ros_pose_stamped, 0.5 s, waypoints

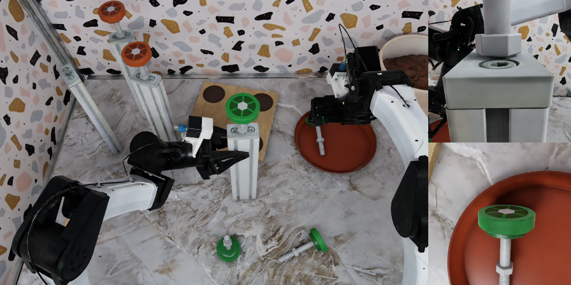R 523 -216 105, 33 24 -91, 16 -97 -20, 86. L 354 3 247, 8 -99 15, -100 -8 0, 36. Camera 0 -10 853, 51 10 -85, 6 -100 -8
right_pose: {position: {x: 0.5230, y: -0.2155, z: 0.1050}, orientation: {x: -0.976, y: -0.063, z: -0.174, w: 0.112}}
right_gripper: {position: 0.0864}
left_pose: {position: {x: 0.3536, y: 0.0028, z: 0.2468}, orientation: {x: 0.477, y: -0.444, z: 0.558, w: 0.514}}
left_gripper: {position: 0.0362}

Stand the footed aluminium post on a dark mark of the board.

right_pose: {position: {x: 0.5279, y: -0.2168, z: 0.0994}, orientation: {x: -0.976, y: -0.063, z: -0.175, w: 0.113}}
right_gripper: {position: 0.0880}
left_pose: {position: {x: 0.3535, y: 0.0028, z: 0.2469}, orientation: {x: 0.477, y: -0.444, z: 0.558, w: 0.514}}
left_gripper: {position: 0.0357}
